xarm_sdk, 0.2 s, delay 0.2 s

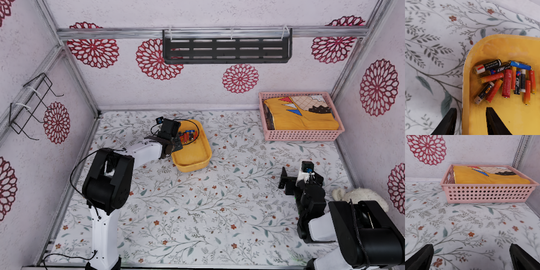R 354 -318 101, 97 -9 -23, -8 -100 4, 88. L 519 170 50, 64 5 -76, 27 -95 16, 35. Camera -105 1 882, 63 3 -78, 2 -100 -3
right.set_servo_cartesian([353.9, -318.4, 101.5, 171.1, -76.8, 3.9])
right.set_gripper_position(850)
left.set_servo_cartesian([518.8, 170.2, 50.1, 167.9, -38.5, 23.6])
left.set_gripper_position(341)

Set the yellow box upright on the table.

left.set_servo_cartesian([519.5, 171.4, 45.1, 167.3, -39.5, 24.4])
left.set_gripper_position(340)
